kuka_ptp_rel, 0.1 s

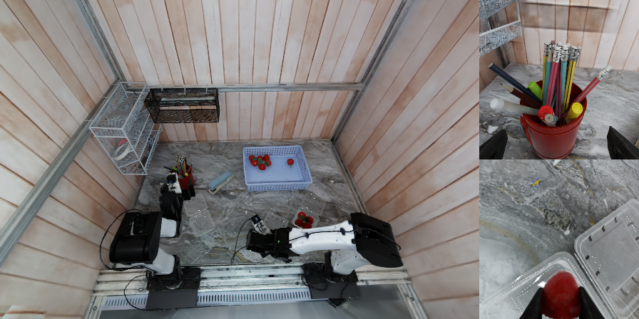R joints 77 86 42 -34 25 45, 129 -60 45, 44 9 -89, 45 -88 14, 33. L joints 0 89 14 65 -3 -4, 377 316 130, 98 6 -17, 7 -100 4, 94. Camera -125 51 900, 63 -2 -78, -3 -100 -1

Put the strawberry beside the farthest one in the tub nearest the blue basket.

R: PTP_REL {A1 0.04, A2 -0.19, A3 -0.11, A4 -0.04, A5 0.00, A6 0.04}
R: GRIP(30.1)
